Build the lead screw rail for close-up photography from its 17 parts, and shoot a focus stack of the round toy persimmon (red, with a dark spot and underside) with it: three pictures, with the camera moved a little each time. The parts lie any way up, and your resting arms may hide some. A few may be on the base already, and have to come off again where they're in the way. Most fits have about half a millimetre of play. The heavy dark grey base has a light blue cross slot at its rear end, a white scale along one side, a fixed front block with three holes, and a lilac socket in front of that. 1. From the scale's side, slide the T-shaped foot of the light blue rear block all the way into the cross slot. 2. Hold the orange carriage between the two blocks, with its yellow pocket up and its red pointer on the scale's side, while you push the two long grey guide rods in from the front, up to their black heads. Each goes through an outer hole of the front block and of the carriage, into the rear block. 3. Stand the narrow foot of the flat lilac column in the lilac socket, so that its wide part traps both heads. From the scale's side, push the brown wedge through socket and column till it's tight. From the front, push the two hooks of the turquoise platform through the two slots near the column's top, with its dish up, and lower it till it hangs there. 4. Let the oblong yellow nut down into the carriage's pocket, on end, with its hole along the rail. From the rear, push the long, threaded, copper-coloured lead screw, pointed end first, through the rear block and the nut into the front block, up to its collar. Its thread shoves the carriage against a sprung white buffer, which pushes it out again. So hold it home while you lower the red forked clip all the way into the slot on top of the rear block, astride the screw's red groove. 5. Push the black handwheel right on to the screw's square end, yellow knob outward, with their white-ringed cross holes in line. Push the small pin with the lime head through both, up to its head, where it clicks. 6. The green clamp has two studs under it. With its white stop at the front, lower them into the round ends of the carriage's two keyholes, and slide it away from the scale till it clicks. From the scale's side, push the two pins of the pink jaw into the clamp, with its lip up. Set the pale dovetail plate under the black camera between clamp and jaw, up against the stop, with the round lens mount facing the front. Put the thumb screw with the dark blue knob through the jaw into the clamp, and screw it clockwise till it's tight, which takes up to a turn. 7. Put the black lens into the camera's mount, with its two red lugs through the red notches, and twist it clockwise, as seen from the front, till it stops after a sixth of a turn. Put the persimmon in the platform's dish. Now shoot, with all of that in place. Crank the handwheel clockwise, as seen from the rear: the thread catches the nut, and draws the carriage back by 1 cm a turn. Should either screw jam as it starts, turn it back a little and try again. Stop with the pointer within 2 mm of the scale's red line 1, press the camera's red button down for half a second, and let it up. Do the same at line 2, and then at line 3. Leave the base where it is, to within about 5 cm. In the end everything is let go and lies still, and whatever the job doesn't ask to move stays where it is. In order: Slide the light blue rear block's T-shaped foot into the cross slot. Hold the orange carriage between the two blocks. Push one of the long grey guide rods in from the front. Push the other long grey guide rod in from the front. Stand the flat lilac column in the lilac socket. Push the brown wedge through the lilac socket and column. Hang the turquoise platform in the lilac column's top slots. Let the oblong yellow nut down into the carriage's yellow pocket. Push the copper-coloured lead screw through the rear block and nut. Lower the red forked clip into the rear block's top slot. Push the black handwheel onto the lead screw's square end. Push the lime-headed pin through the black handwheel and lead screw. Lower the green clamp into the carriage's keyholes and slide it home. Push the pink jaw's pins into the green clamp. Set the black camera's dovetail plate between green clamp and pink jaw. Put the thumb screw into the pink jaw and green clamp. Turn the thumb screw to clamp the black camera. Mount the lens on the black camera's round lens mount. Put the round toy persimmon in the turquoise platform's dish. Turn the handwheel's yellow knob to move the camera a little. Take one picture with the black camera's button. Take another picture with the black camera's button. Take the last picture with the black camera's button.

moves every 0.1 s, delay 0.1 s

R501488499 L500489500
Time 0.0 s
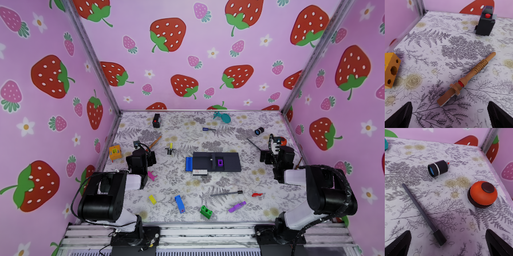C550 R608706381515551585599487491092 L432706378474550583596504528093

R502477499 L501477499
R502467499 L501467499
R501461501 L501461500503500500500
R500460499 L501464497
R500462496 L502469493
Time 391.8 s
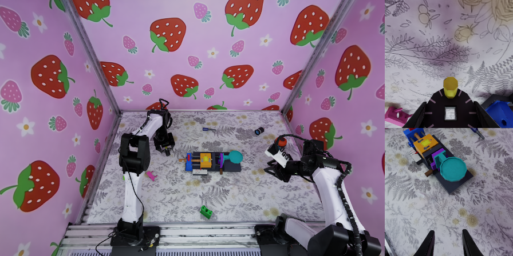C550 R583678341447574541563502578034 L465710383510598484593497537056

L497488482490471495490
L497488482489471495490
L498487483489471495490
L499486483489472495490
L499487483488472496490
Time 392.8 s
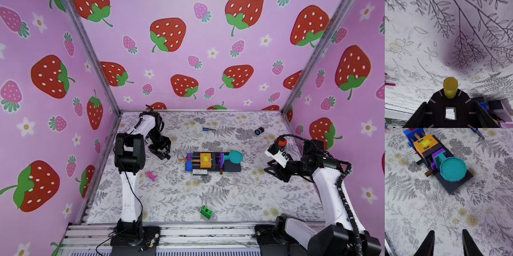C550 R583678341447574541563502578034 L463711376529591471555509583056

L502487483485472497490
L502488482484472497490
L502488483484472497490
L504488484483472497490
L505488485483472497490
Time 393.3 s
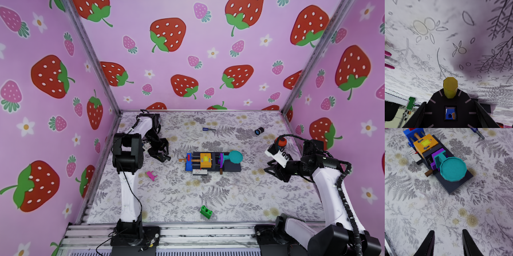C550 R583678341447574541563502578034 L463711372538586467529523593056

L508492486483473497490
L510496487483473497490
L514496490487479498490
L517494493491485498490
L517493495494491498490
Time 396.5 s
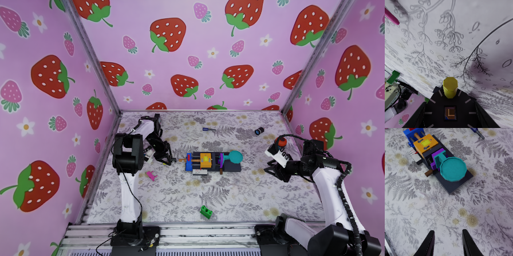C550 R583678341447574541563502578034 L471711368550579465501540591056

L511501504504501499490
L513502503504501499490
L512502503503501499490
L510503503503502500490
L507505504502501500490
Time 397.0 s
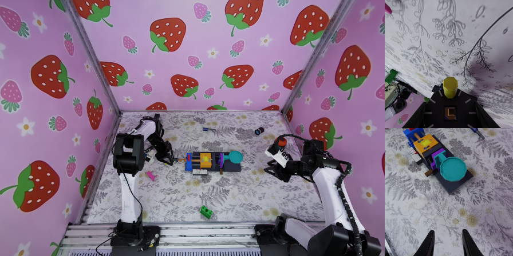C550 R583678341447574541563502578034 L473711368551579465501539592056

L505505504
L504504503
L505504503
L505504503
L505504503
L505504503
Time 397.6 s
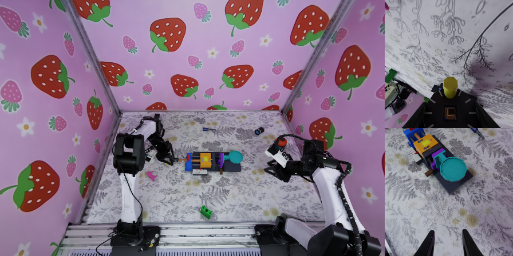C550 R583678341447574541563502578034 L474711368551579466501539592056

L504504502
L503503501
L501503501
L501503501
L501503501
L501503500
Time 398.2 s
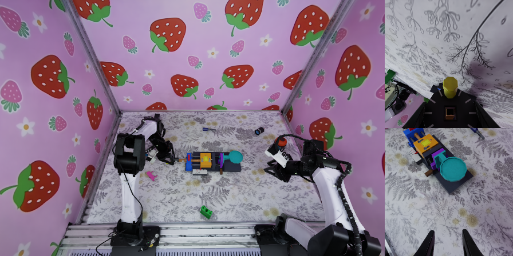C550 R583678341447574541563502578034 L474711369550580467502538593056

L501502500
L501502500
L501502499
L501502499
L501502499
L501502499
L501502499
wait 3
L502501499500501500490
L503501499
L503500499
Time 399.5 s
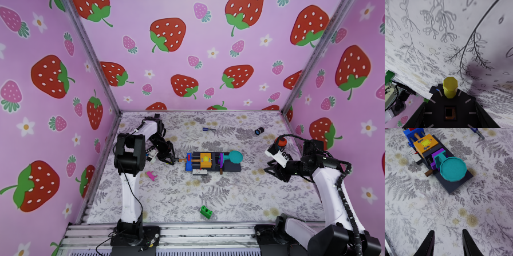C550 R583678341447574541563502578034 L476712368550580466503537593056

hold
L495499501
L494499501
L494499501
L494499500
L495499500
L496499500
L496499500
L497499500
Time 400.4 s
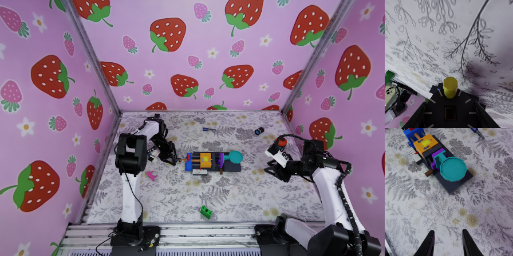C550 R583678341447574541563502578034 L477712368550580466504537593056

L497499500
hold
hold
hold
hold
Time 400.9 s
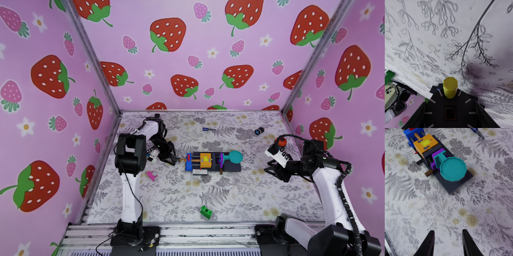C550 R583678341447574541563502578034 L476712368550580466503537593056

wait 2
L502499500501500500490
L503499500
L503499500
L502499500
L502499501
L502499501
L502499501
hold
L503499502
L506499504
L507499504
L510499505
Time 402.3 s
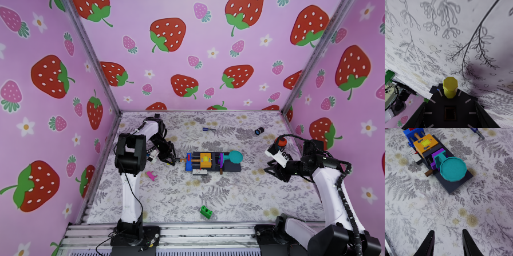C550 R583678341447574541563502578034 L476712368550580466502538592056

L512499506503501499490
L512499506503501499490
L513498506503501498490
L513498506503500499490
L512498506503500499490
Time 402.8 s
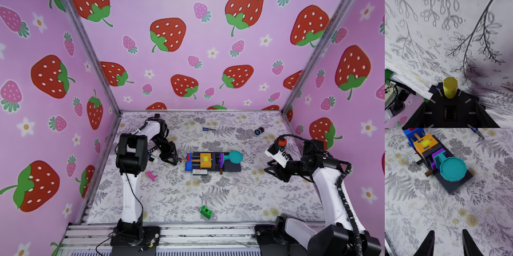C550 R583678341447574541563502578034 L478712368550580466502538592056

L513498506503500498490
L514498506503501498490
L513498506503501498490
L514498506503501499490
L514498506503500499490
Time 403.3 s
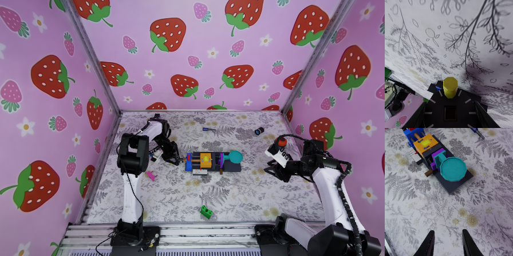C550 R583678341447574541563502578034 L481712368550580466502538593056

L512498506503500498490
L509499504
L507499501502500499490
L504499502
L501499503
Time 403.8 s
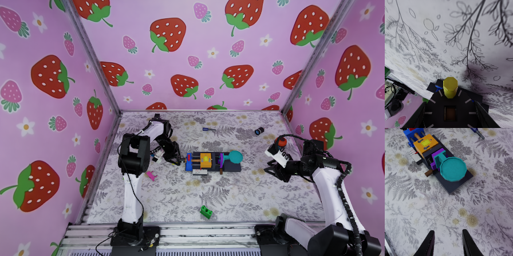C550 R583678341447574541563502578034 L482712368550580467501538593056

L498499504
L496498504
L499499503
L503499501
L503499501
L502499501
L501499502
L501499502
L501499502
L501499502
L501499502
L501499502
L501499502
L501499502
L501499502
L501499502
L501499502
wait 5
L503499501
L506498501501500499490
L509498501501500498490
L511498501
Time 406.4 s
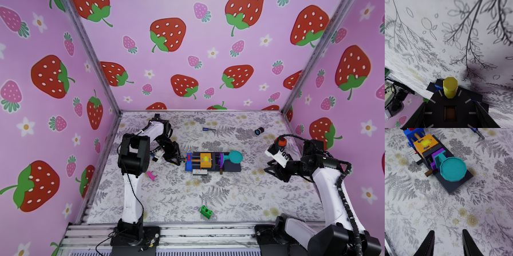C550 R583678341447574541563502578034 L483712368550580467502537593056

L512497501501501498490
L513497501
L515496502501500497490
L516495502502501497490
L513496501501501497490
L510497500
L510497500
L507497499500500498490
L505498499500500499490
L502498499500500500490
L499499499
L497500499500500501490
L498499499
L499499499500500500490
L500499499
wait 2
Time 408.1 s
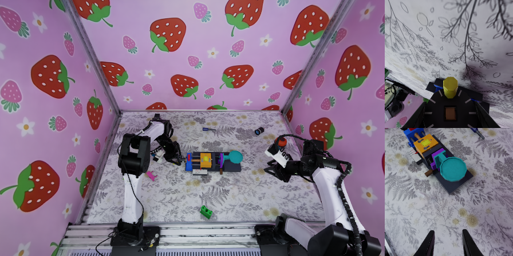C550 R583678341447574541563502578034 L484712368550580468503536593056

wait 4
L500499499499500500526
L500499499499500500526
L500499499499500500522
L499499498
L499499498
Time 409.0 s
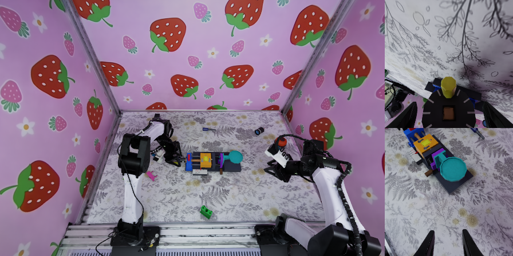C550 R583678341447574541563502578034 L484712369551580468503535594080

L499498498
L500498497
L500499498
hold
hold
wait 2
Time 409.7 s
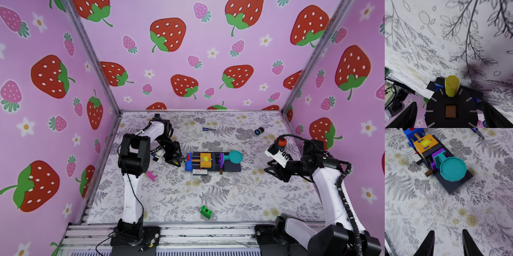C550 R583678341447574541563502578034 L484712368550580467503536593080

hold
L495492504501500500500
L491482509502500499500
L484473511504501499500
L476469510504501499500
L467474503509505499500
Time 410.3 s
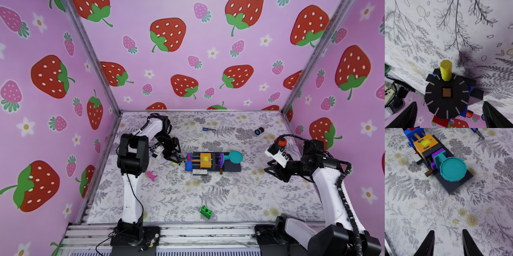C550 R583678341447574541563502578034 L479704373552580471504531595080

L463478498515508499500
L461481494520511499500
L461485494523513500500
L463491497525514502460
L464495499527514503460
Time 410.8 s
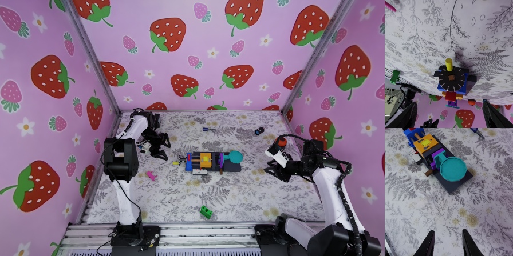C550 R583678341447574541563502578034 L467695371553583483513511599062

L465498498527515505465
L465498499528515506486
L465499499528515508493
L465500498528515509500
L466501496528514511500
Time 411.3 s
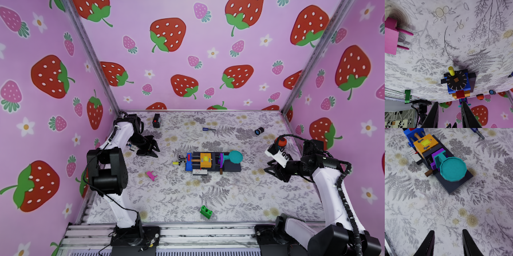C550 R583678341447574541563502578034 L454692367550587501527483595028

L466502496528514512500
L467504496527514514500
L467504497527515515500
L467506497526515516500
L467507496526514517500
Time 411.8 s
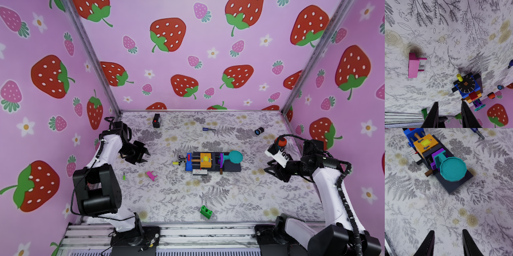C550 R583678341447574541563502578034 L444692361542589519543462582028

L468508496525514519500
L469508496525514520500
L469508496524514522500
L468509496523513523500
L469510496522513525500
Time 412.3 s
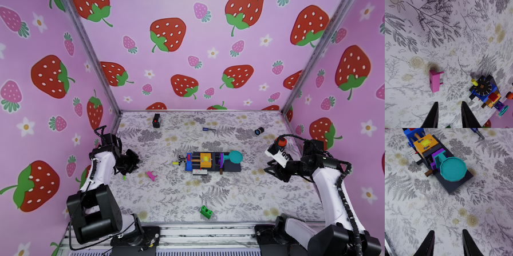C550 R583678341447574541563502578034 L435694354531588536561453564028

L469511497521512526500
L469512497520512527500
L469511497520512527500
L469511497519511528500
L469511497518511530500
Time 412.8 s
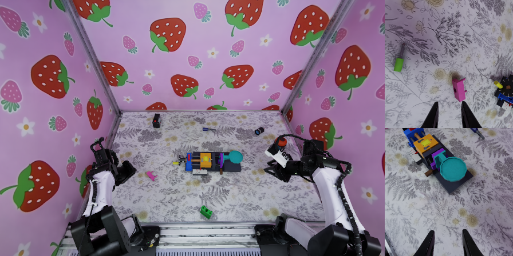C550 R583678341447574541563502578034 L427700347516585550579459546028

L470512498516510531500
L469512499515510532500
L469511500514509532500
L470510501513508530500
L473505504512506526500
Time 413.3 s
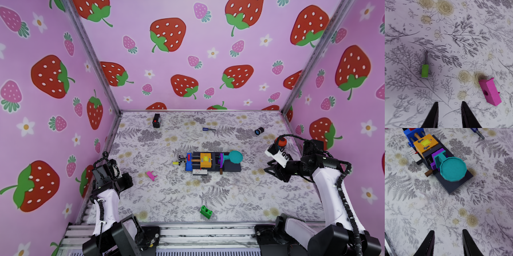C550 R583678341447574541563502578034 L420708341499580560592478532028

L476503507510505522500
L479501509508504519500
L481502509507502517500
L482502508506501515500
L483503507506500514500
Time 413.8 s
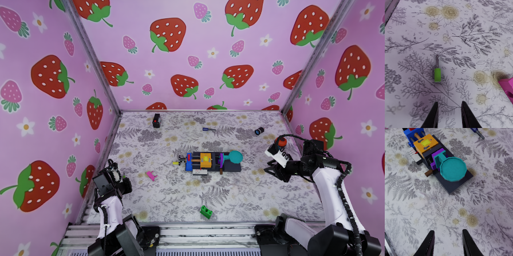C550 R583678341447574541563502578034 L417711341490576564596491525028

L483503507506500513500
L484501506505500511500
L486497507505499510500
L487492508505499509500
L489492507505499508500
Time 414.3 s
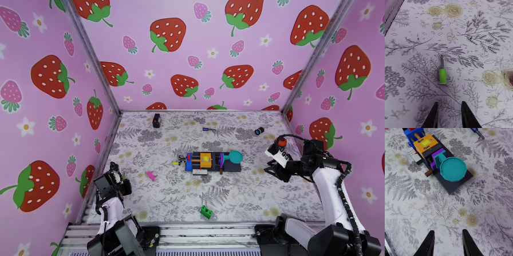C550 R583678341447574541563502578034 L415713341487575565597496524028

L489493506505499507500
L490493506505499506500
L491494506505499506500
L491494506505499506500
L491494506505499506500
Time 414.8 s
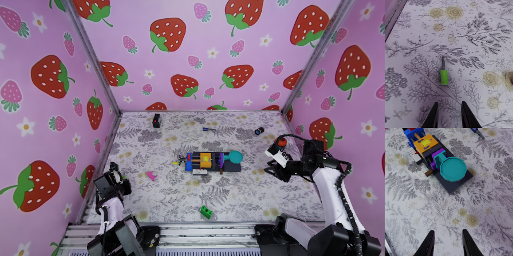C550 R583678341447574541563502578034 L415713341486574566597497524028

L492495505504499505500
L493496505503499504500
L494496504502499503500
L497498502
hold
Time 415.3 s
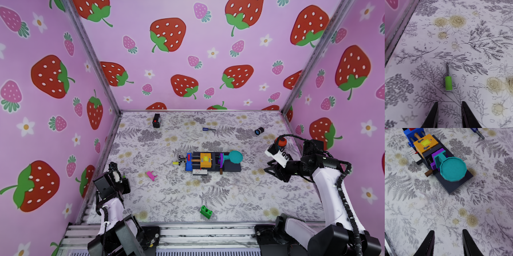C550 R583678341447574541563502578034 L412711342482571568597501525028

hold
L501502499
L501502500
hold
hold
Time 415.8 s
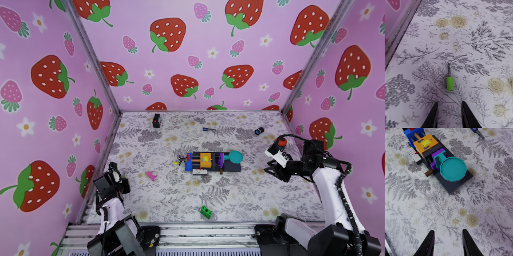C550 R583678341447574541563502578034 L412712342482571568597501525028

hold
hold
L501501502501499500500
L502503504501497499500
L503504506501496499500
L503503506501496498500
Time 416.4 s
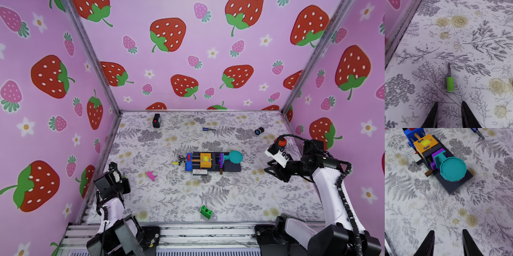C550 R583678341447574541563502578034 L413712343481571568597501526028

L500503507501494499500
L498504507501493499500
L498503506501494500500
L496503506501495500500
L495502507502496500500
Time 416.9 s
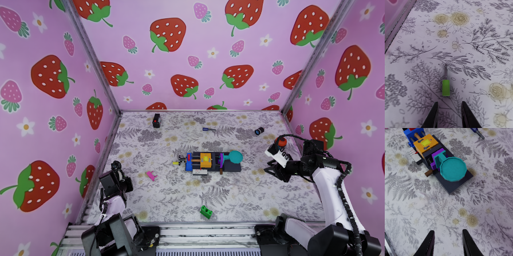C550 R583678341447574541563502578034 L413715345478572566595501530028

L497503506
L498502507
L498502508
L498502507
L498502508
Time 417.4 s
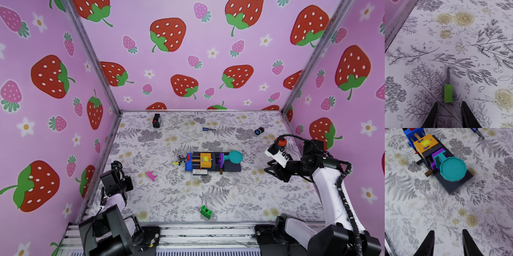C550 R583678341447574541563502578034 L412717347477572565595501532028

L498501510
L498501509
L497499510
L496497512503499501500
L496496513503500501500
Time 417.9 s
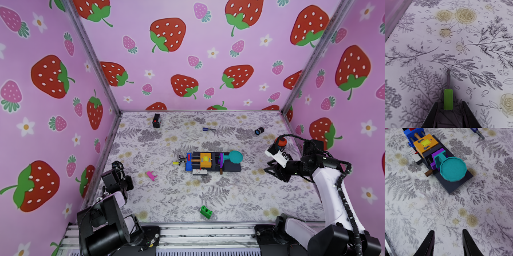C550 R583678341447574541563502578034 L412720348477573565595501532028

L496496509503500501500
L496497505502499501500
L496497503
L497498503
L498499502
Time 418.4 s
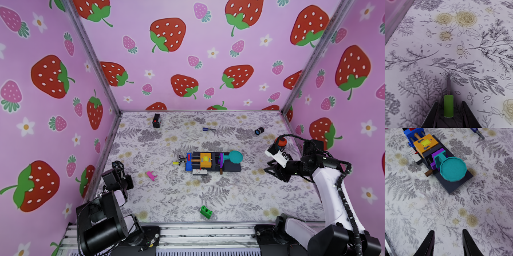C550 R583678341447574541563502578034 L411719349477571566595501532028

L499499502
L499498502
L499499501
L499499501
L499499501
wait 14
L499499501500500500472
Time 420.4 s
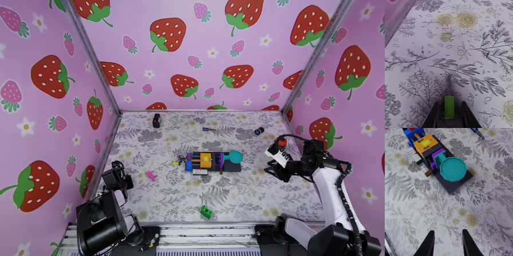C550 R583678341447574541563502578034 L411719349476571566595501532028

L499499501500500500472
L500500500500500500490
L501501500500501500491
L501501499499500500491
L501501499499500500491
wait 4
L500488500
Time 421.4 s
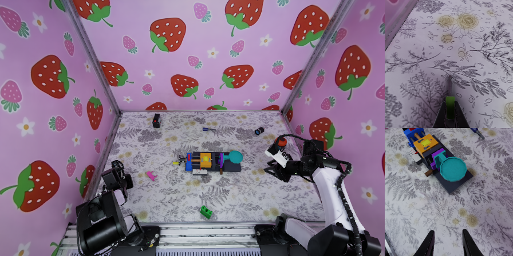C550 R583678341447574541563502578034 L411719350476571566594502533010

L500476502501500500491
L513467508498502498491
L527468512494504495491
L542484509488506492491
L545498502483504491491
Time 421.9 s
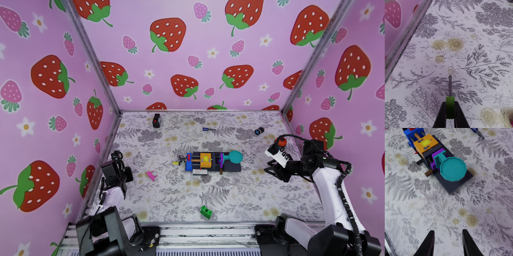C550 R583678341447574541563502578034 L419704357483571568597500525010

L543507496481503491491
L541506494482501494491
L539503494484501496491
L539500494485501498491
L538499493486501500491
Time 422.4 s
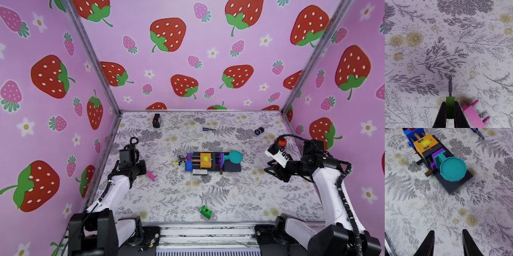C550 R583678341447574541563502578034 L436703359492582557599497517010

L538498491486501501491
L537498490487501503491
L535498487488501504491
L535498486489501506491
L534498484490501507491
